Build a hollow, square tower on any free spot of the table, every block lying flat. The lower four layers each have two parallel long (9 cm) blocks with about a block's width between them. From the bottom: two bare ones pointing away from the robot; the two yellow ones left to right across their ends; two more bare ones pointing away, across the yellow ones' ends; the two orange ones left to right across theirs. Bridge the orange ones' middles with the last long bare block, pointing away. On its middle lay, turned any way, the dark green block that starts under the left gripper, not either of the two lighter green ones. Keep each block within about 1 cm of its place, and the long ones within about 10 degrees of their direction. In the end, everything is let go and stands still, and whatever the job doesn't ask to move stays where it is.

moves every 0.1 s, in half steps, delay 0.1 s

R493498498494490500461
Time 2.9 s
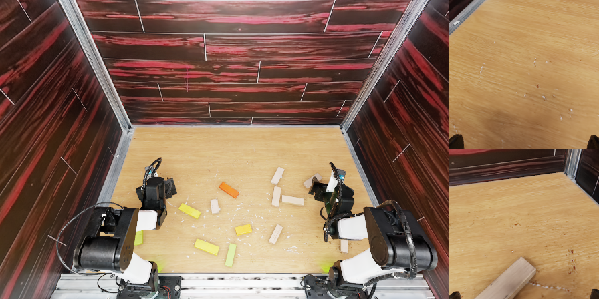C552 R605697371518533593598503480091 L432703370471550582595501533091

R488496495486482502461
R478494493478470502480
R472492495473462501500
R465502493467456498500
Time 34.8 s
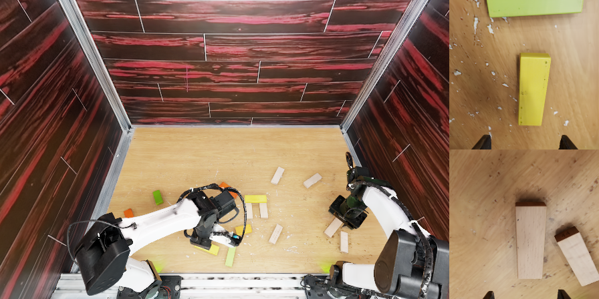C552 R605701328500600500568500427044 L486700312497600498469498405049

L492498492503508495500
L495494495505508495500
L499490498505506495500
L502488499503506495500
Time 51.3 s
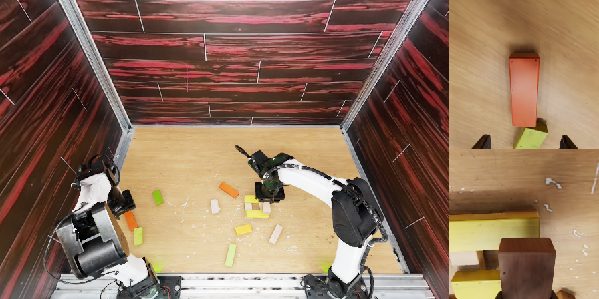C552 R541703348499600501600501498029 L411700335500600500586501551049

R500542494497494497490
R504536491495496495490
R505530488495496495490
R507526486495496495490
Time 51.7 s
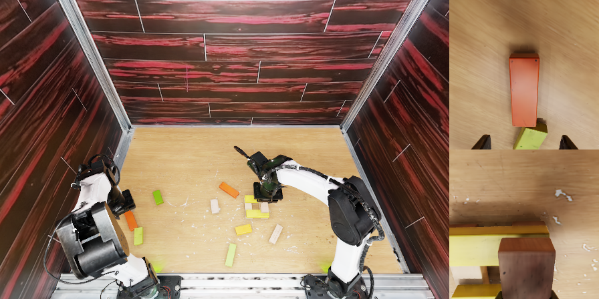C552 R540706349498600502600502499029 L411700335500600500586501551049

R506524484495496495490
R506522484495496495490
R506520484495496495490
R507518486495496495490
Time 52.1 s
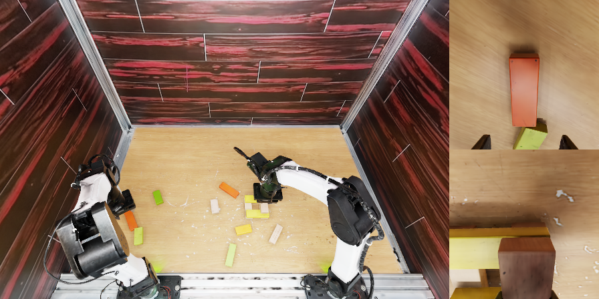C552 R541707349498600502600502500029 L411700335500600500586501551049

R504512493
R503508497498498499521
R501504498498500501521
R499474498500500500516
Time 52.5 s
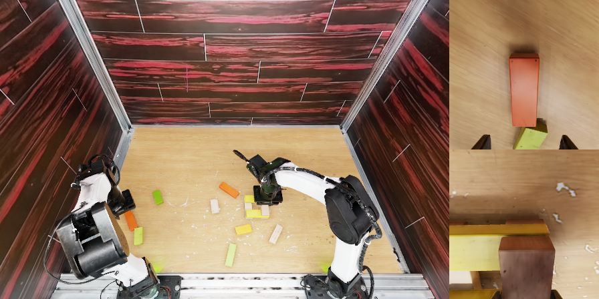C552 R541709348500600500600500501041 L411700335500600500586501551049

R499444498
R505418503500502500500
R509400510502506501500
R536410519502518501500
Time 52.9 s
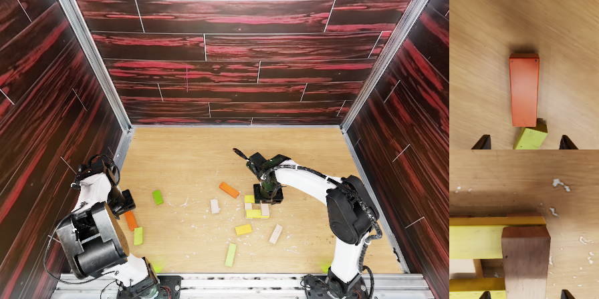C552 R541705348501600499600499501049 L411700335500600500586501551049

R560426526501528502500
R583446532500538500500
R584458538501540502500
R578462537503540503500
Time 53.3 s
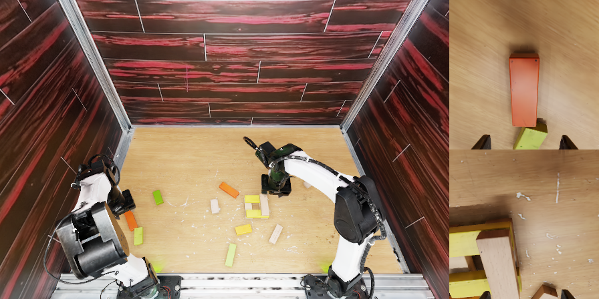C552 R550698352501600498599498490049 L411700335500600500586501551049

R573464541507540502500
R571466543507542504500
R572466545507542504500
R572468547507542502500
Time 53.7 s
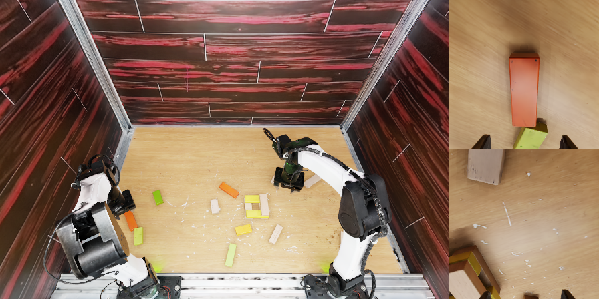C552 R562697358501600497596498470049 L411700335500600500586501551049

R572474545505542503500
R571482543502540501500
R575490542501542502500
R575490542501542502500
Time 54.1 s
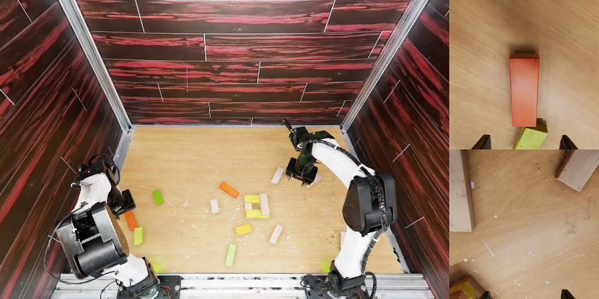C552 R574695366500600500588500452049 L411700335500600500586501551049

R575490542501542502500
R573492543501542502500
R570496540501540502500
R550496526501530502500
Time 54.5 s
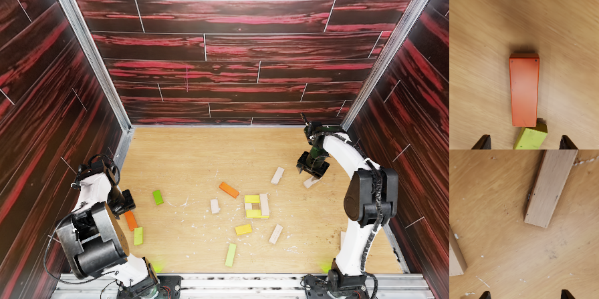C552 R586695373501600500577500436049 L411700335500600500586501551049

R542500520501528502500
R534500520501526502500
R535502524501526502500
R535504522501524502500
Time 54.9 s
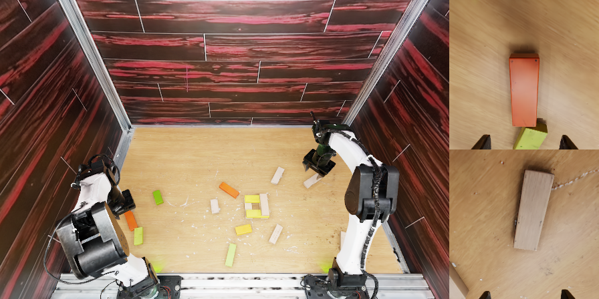C552 R593697376501600500569499427049 L411700335500600500586501551050

R524498514502518501500
R517500510502516501500
R511500512504514501500
R514506513502516501500
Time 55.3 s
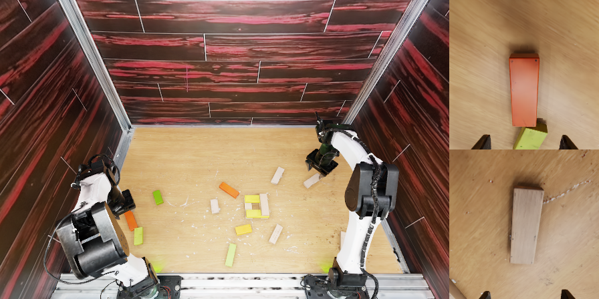C552 R596699377501600499564499423049 L411700335500600500586501551050

R516510512502516501500
R517514510501516502500
R515514511502516501500
R512510507502514501500
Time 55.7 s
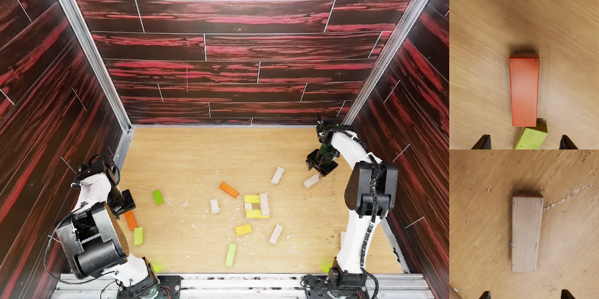C552 R597701379501600499561499420049 L411700335500600500586501551050

R509506504502512501500
R509504502501510502500
R509502502501508502500
R509500502501508502500
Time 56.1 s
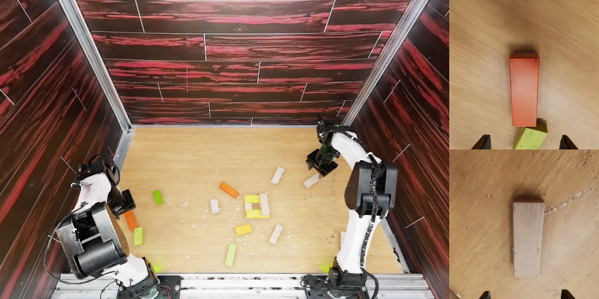C552 R597702379501600500559500419049 L411700335500600500586501551050

R508500500501508502500
R506500500501506502500
hold
hold
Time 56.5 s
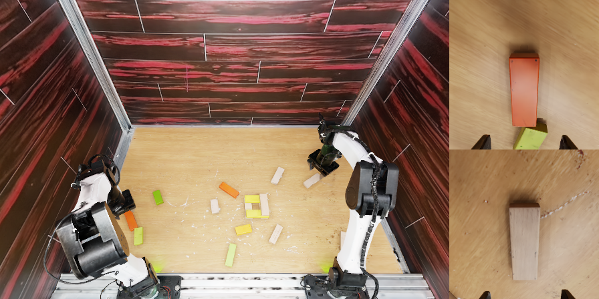C552 R599702379501600501557500418049 L411700335500600500586501551050

hold
hold
hold
hold
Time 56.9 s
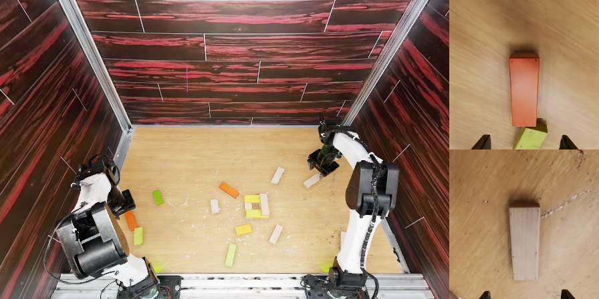C552 R599702379500600501556500417049 L411700335500600500586501551050

hold
R503516503
R507532504
R509554504
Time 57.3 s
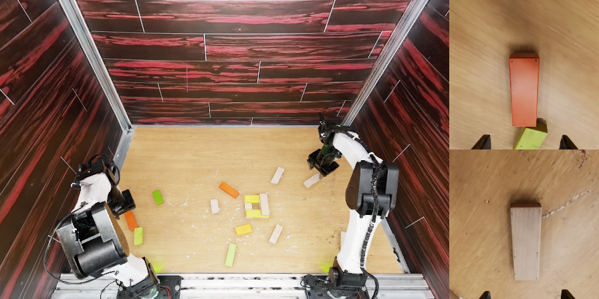C552 R599702380500600501556501417049 L411700335500600500586501551050

R510570506
R506566509
R503560512
R501538512
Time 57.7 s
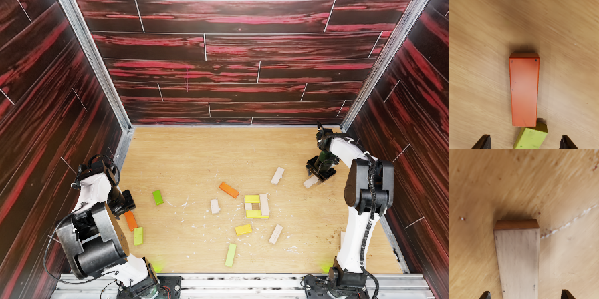C552 R600713379500600498555498417049 L411700335500600500586501551050

R501524512504496499500
R501510510
R502504508
R502500506
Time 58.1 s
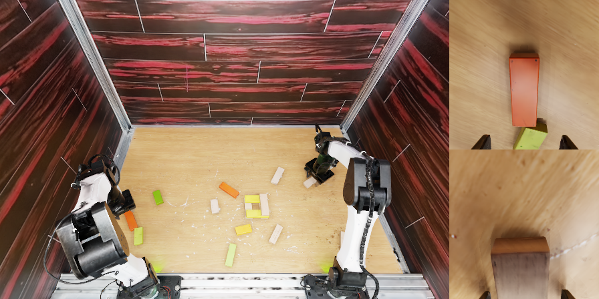C552 R600717379500600499555499417049 L411700335500600500586501551050

R501498504
R501498504
R501498504
R501500504502496499468
R501500504502498499468
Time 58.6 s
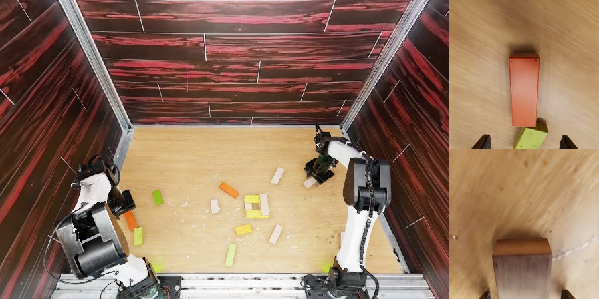C552 R600717380500600499556499417042 L411700335500600500586501551050

R501472502502498499483
R501444502500500500490
R501422502500500500490
R501406502502500499490
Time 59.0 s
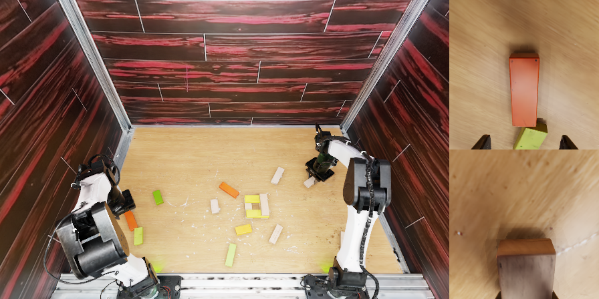C552 R600715380500600499557500418029 L411700335500600500586501551050

R500428492
R500448485
R501460487
R500464494
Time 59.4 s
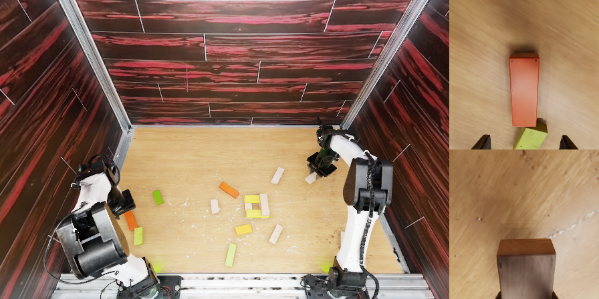C552 R600709381500600498557498418029 L411700335500600500586501551050

R501464498
R502466501506500498490
R501476504
R501490504
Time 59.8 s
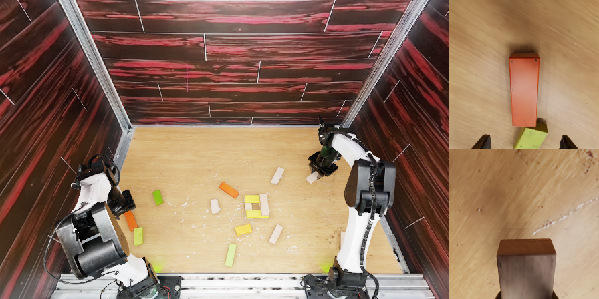C552 R600705380500600499557499418029 L411700335500600500586501551050

hold
R501504498
R502504499
R502504499
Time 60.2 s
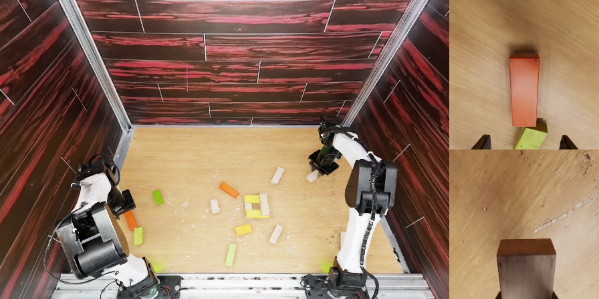C552 R600704380500600500557500418029 L411700335500600500586501551050

R502504499
R502504499
R502504499
R502504499
R502504499
R500504500
R488488495500494500490 L499516502
R475472490500486500490 L497532505
R451464480500476500490 L497556505
R430458471502470499490 L498578501
R412462465502466501490 L499582498
R408478456500466500490 L497574503
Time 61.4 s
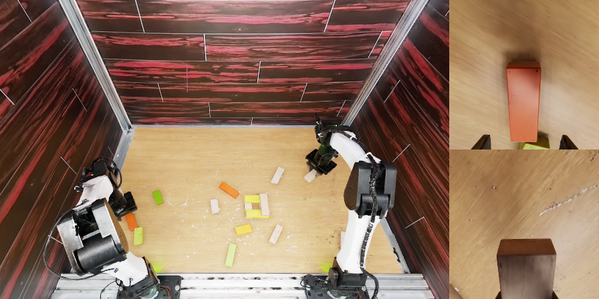C552 R594700378500600500565500424029 L411706335500600499586501551050

R413494452496468501490 L496554507
R415502452496468501490 L496540507
R416502456498468501490 L499528502
R415498460502468501490 L499522498
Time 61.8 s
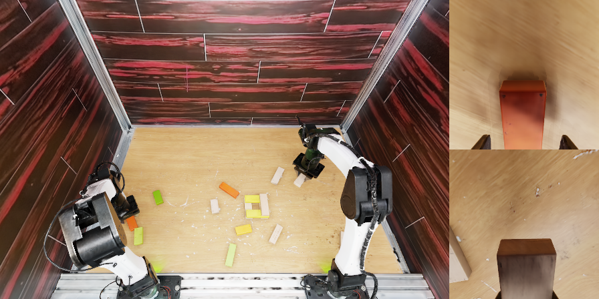C552 R580699371501600499577499436029 L410713336499600500586500551050

R414496465504470501490 L502520493
R414496465504470501490 L504520491
R414498465502470501490 L504520491
R416498462502470501490 L506520490495498497500
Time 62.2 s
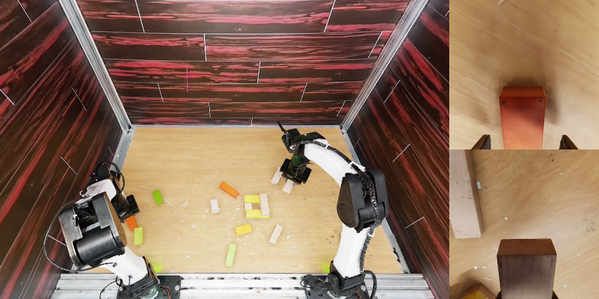C552 R566698365501600499587499450029 L410713336499600501586500551050

R418500462502470501490 L504516491495498497469
R417498460502470501490 L503510495498500499469
R418498462502470501490 L500474500500500500482
R418498462502470501490 L500444500500500500491
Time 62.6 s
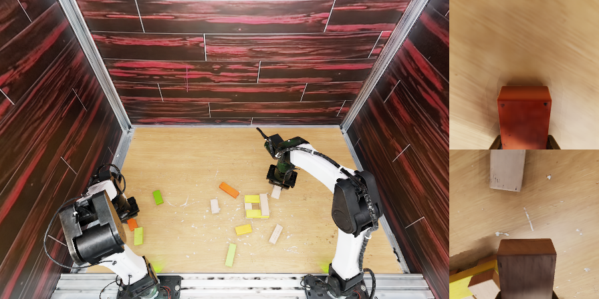C552 R553698359501600499594499465029 L410715335500600499586500551028

R418498462501470502490 L499424502502500499491
R416498464501470502490 L497406505504500501491
R413502467501468502490 L499426502
R412508465501468502490 L503452497
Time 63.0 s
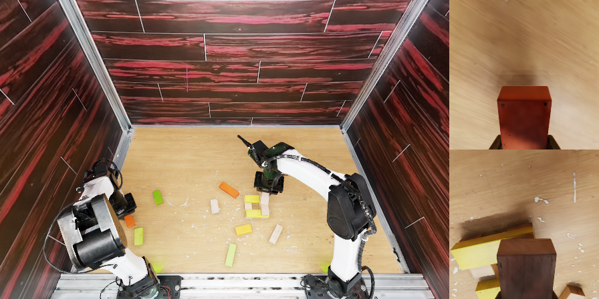C552 R540697353500600501598500481029 L410707336499600500586500552028

R423534466498468499490 L506476492
R434554468497470497490 L503480497
R457564484498480499490 L501480502
R474568494498488501490 L501480504
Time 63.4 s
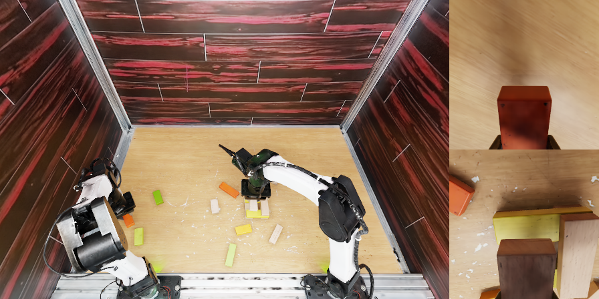C552 R528700348500600500600500497029 L410705335500600498586501552028

R489558499 L500482506
R493550496 L498484507
R493536498 L500490506
R495528495 L501496502
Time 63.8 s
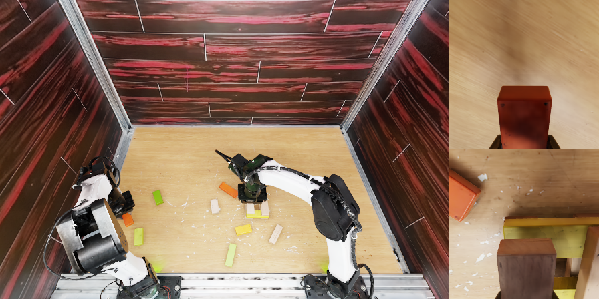C552 R527706348499600501600501500029 L410703335500600500586500552028

R496526493
R497526490
R499526490
R499524490
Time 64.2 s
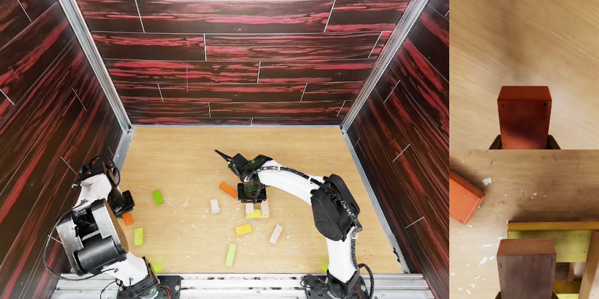C552 R526706348499600502600501500029 L410703335500600500586500551028

R500522492
R498514494
R497506497500500500521
R495502497501500502521
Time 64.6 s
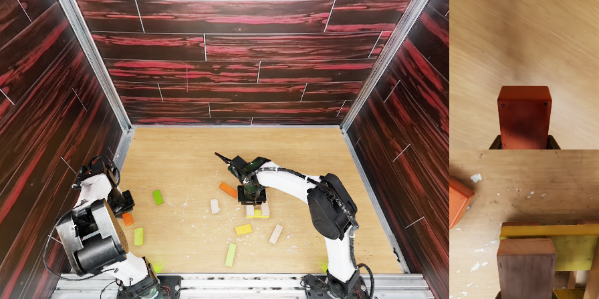C552 R527709348500600500600500501032 L410703335500600500586500551028

R497472497500500500515
R497442497
R502416501
R504400509501504502500
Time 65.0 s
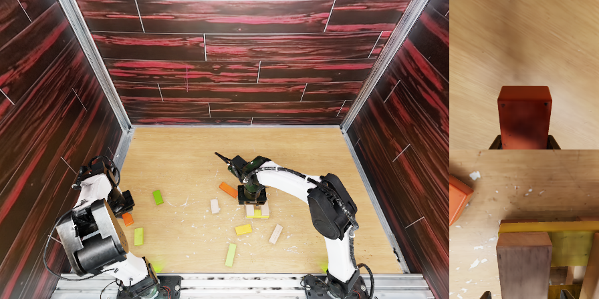C552 R527707348501600499600499501048 L410703335500600500586500551029

R529414523501512502500
R550430534500518500500
R567448549500524500500
R569456557500526500500
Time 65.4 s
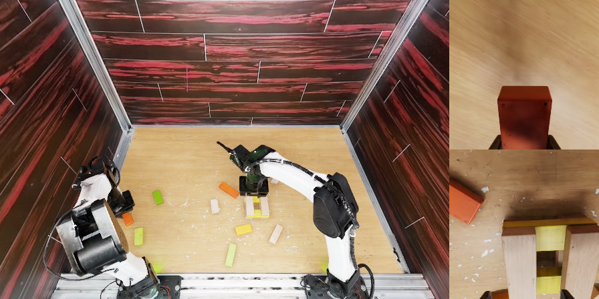C552 R529698352501600499600499495048 L410703335500600500586500551029

R563464558502524501500
R559474559501524502500
R558486557498522501500
R559492559498522499500
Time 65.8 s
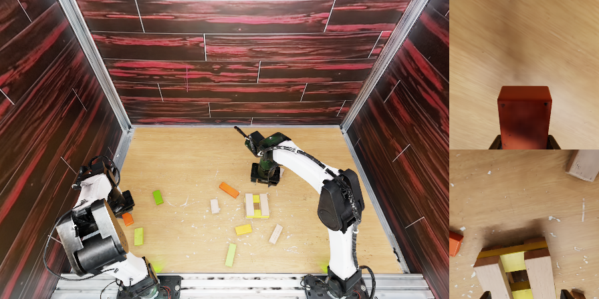C552 R540694363500600501598501481048 L410703335500600500586500551029

R558494557498522501500
R558492557498524501500
R558494557500524500500
R556498556500524500500
